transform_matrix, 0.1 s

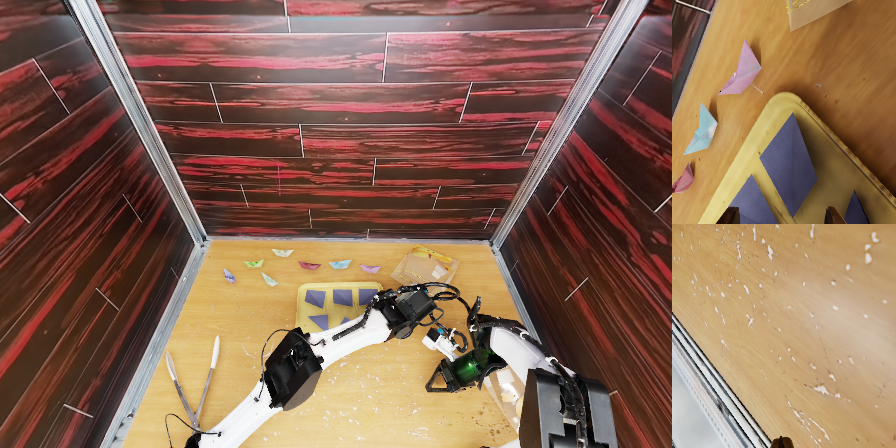R 180 -216 82, -20 69 -70, 27 -65 -71, 0. L 417 -117 88, 77 10 -62, -49 -52 -70, 36. Camera -57 -1 888, 70 4 -71, 4 -100 -1
right matrix: 0.942 0.269 -0.204 0.180 0.333 -0.646 0.687 -0.216 0.053 -0.714 -0.698 0.082; gripper: 0.000
left matrix: 0.395 -0.494 0.774 0.417 -0.849 -0.518 0.103 -0.117 0.350 -0.698 -0.624 0.088; gripper: 0.036

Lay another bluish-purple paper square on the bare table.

right matrix: 0.942 0.268 -0.204 0.180 0.333 -0.646 0.687 -0.216 0.052 -0.715 -0.697 0.082
left matrix: 0.422 -0.493 0.761 0.431 -0.848 -0.512 0.139 -0.112 0.320 -0.704 -0.634 0.056; gripper: 0.035
